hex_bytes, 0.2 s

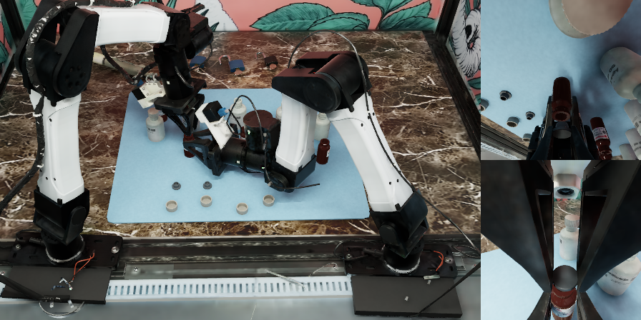R -101 819 843, -88 16 44, 45 0 90, 25. L -103 776 845, 16 98 -9, 45 1 89, 17. Camera 862, 0 72 69, 100 0 0

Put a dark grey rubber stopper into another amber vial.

800800800800800800FFF8057F5831800800800FFF
